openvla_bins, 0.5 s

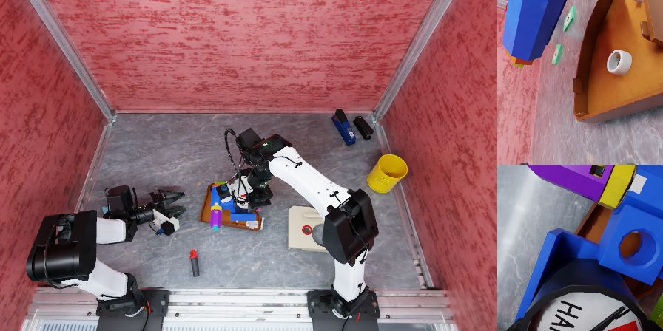R -5 102 843, -31 61 73, -39 -78 48, 68. L -220 122 918, 86 -23 46, -4 87 50, 58. Camera 924, -1 -52 -85

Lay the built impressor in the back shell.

109 132 146 127 145 143 71 129 128 127 128 128 129 155
